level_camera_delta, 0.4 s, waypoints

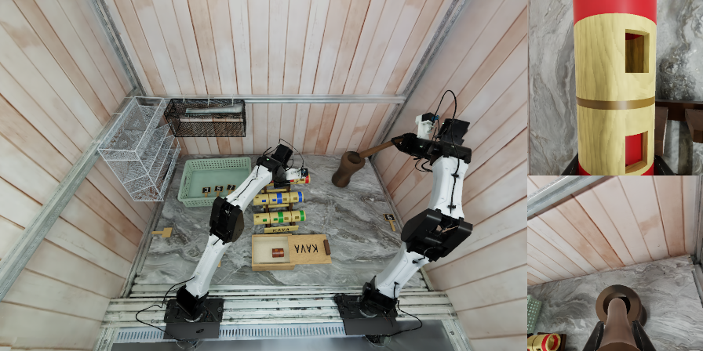R 508 554 625, -26 47 84, 90 43 4, 22. L 99 775 610, 33 85 40, 7 40 -91, 46. Camera 904, 0 77 63, 100 0 0

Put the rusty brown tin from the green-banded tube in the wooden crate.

R488539528493494504489 L467503500492498500488
